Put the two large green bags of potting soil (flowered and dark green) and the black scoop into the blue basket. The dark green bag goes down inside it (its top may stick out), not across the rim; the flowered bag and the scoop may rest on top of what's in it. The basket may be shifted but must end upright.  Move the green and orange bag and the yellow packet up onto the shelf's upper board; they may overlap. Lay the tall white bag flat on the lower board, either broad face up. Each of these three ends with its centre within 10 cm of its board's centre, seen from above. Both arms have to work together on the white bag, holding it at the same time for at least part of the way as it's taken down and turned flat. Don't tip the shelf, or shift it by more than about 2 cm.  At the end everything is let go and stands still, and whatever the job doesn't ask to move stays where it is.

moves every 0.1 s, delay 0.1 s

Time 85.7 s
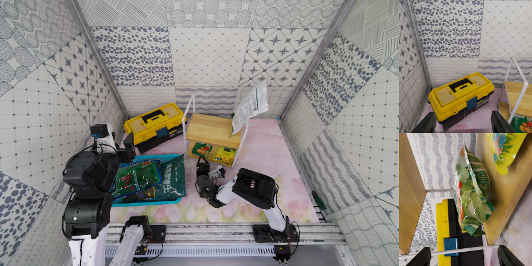C551 R506695363492511599500599489069 L436606337499509600600499501060

hold
hold
hold
hold
hold
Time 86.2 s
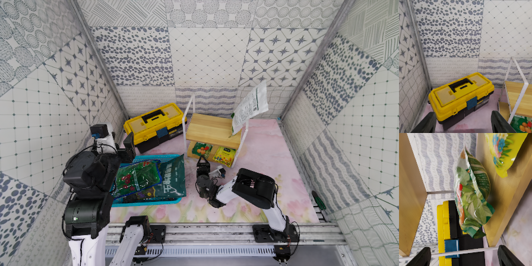C551 R506695363493510599500599490069 L436606337499509600600499501060

R499501508
R498502516
R497502526
R493501529
R491499522500497500500
R490500518500496499500
R490501515499496498500
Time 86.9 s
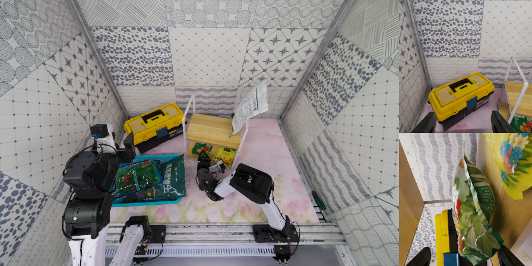C551 R508696372497510599498600490069 L436606337499509600600499501060

R490502513499496498500
R492502513499496498500
R492502511499496498500
R492502510499496498500
R491501509499497498500
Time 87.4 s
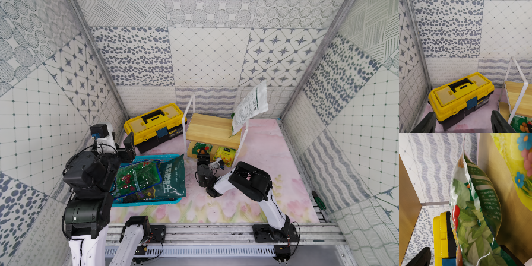C551 R507697378497510599498599490069 L436606337499509600600499501060

R492501509499497498500
R492501510499497499500
R493501509499497499500
R494501506499497498500
R493500503500497498500
